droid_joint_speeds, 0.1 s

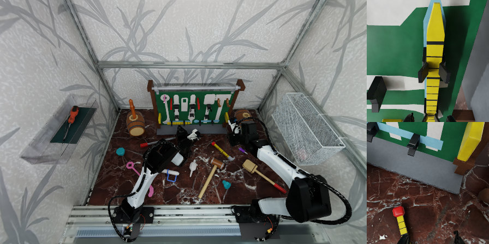R joints 10 78 52 -16 -4 -9, 382 -221 160, 72 20 -67, 33 -94 8, 39. L joints -40 134 62 76 -56 93, 472 80 103, 96 26 1, 2 -2 -100, 27. Camera -116 67 883, 64 -1 -77, -1 -100 1

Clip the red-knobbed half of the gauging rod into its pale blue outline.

[-0.05, 0.09, 0.28, -0.82, -0.18, -0.41, 0.57, 0.01, 0.00, 0.00, 0.00, 0.01, 0.00, 0.71]
